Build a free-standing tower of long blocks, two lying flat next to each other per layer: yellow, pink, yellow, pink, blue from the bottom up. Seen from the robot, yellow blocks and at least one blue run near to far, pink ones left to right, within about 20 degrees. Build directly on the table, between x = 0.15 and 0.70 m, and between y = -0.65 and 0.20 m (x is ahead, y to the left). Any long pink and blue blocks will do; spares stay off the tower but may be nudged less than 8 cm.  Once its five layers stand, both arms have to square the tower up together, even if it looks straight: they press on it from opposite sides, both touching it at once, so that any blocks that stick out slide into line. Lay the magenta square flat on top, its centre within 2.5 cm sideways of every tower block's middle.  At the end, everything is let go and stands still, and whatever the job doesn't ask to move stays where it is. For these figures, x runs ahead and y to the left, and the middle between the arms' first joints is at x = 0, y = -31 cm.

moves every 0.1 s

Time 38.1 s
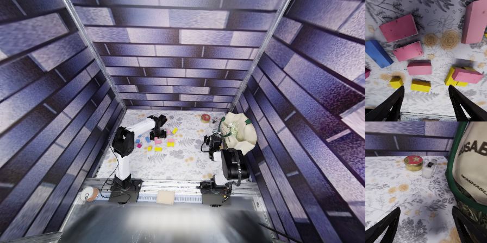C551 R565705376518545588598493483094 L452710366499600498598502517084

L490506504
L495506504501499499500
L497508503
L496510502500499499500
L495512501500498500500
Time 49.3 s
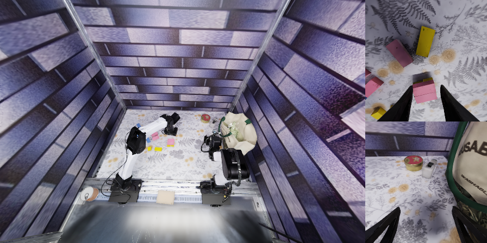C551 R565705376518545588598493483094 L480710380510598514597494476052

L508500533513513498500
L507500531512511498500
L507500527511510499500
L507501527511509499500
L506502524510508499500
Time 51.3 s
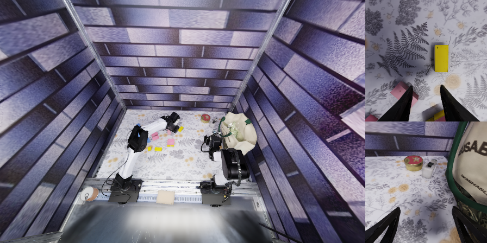C551 R565705376518545588598493483094 L484715396519592534587499451052

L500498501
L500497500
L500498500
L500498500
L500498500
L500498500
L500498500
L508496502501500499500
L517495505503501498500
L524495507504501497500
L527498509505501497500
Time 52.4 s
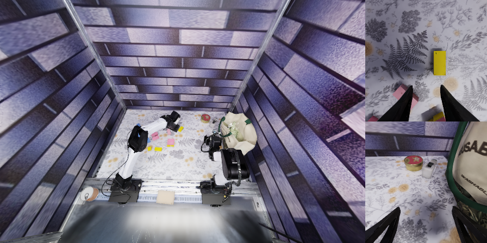C551 R565705376518545588598493483094 L486712398521590537587500451052

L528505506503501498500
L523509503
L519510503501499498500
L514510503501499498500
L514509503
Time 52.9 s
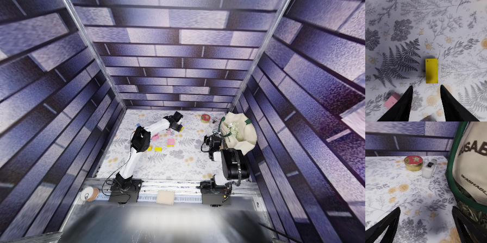C551 R565705376518545588598493483094 L492714399523589539586500450052

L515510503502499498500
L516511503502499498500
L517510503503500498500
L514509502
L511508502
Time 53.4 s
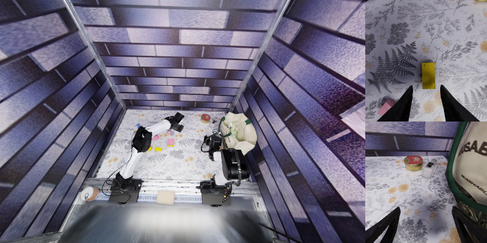C551 R565705376518545588598493483094 L495715400524588542586500449052

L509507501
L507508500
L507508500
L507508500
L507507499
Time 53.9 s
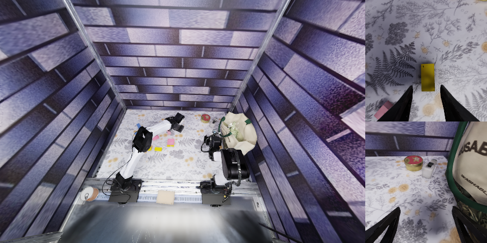C551 R565705376518545588598493483094 L495717400524588541586500449052

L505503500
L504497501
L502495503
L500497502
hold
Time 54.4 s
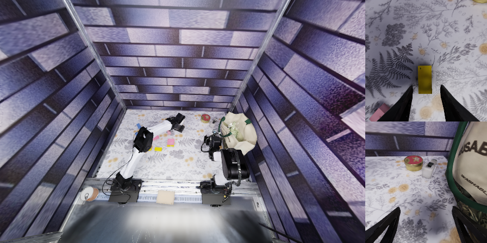C551 R565705376518545588598493483094 L497717401525587542586500450052

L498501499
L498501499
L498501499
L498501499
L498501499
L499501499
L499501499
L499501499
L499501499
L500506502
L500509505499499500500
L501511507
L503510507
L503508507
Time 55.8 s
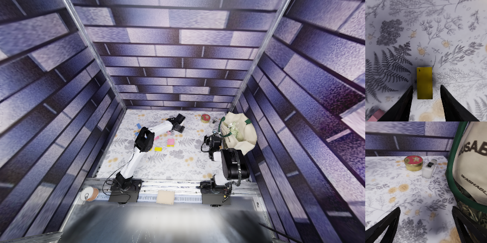C551 R565705376518545588598493483094 L498720401524588541586500450052

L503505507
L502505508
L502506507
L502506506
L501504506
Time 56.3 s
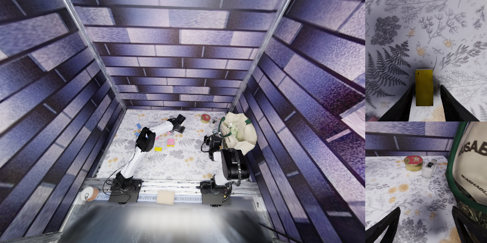C551 R565705376518545588598493483094 L498723402524588541586500450052

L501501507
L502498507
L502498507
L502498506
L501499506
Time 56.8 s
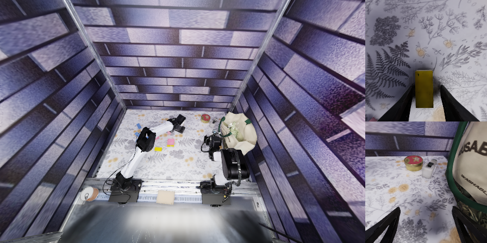C551 R565705376518545588598493483094 L498723402524588541586500450052

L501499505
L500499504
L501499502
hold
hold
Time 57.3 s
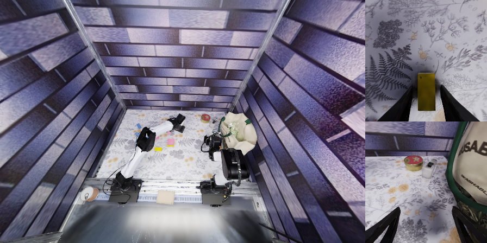C551 R565705376518545588598493483094 L498723404524587542587500450052

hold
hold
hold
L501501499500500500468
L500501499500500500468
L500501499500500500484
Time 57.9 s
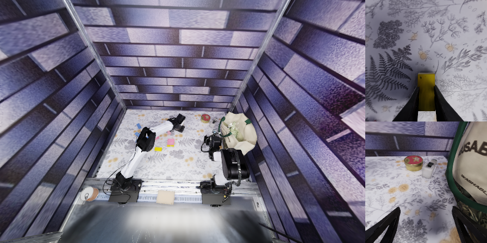C551 R565705376518545588598493483094 L498723404525587542587499450027

L500501499500500501494
L500501498500500501494
L500501498499500501494
L500491499499500500474
L499481499
L500470499
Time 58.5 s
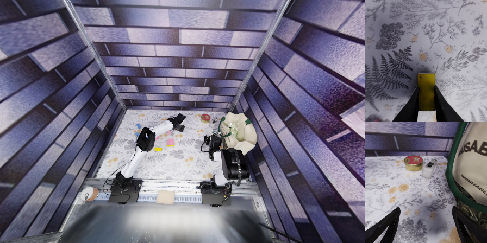C551 R565705376518545588598493483094 L498720404525587542587499451027

L499464498
L493468485499496501490
L486476472498492502490
L480480462497488502490
L482472462501487500490
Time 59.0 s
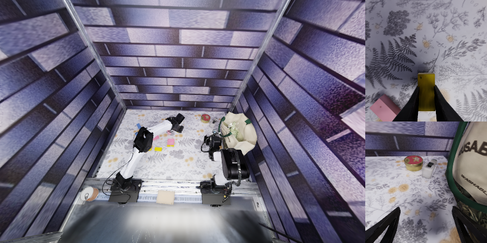C551 R565705376518545588598493483094 L494717396519590538590500457027

L486466466504486498490
L486465469506485498490
L485469472506484498490
L483473470505483498490
L481477469505483498490
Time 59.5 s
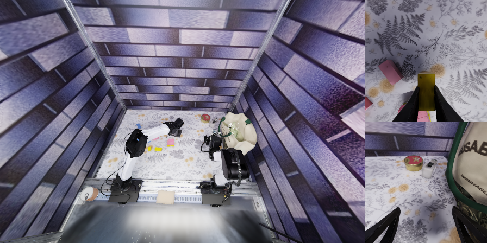C551 R565705376518545588598493483094 L488712382511590541596500472027

L480478468505483499490
L481480468506483499490
L482482471506484499490
L485484479506487499490
L486488485506488499490
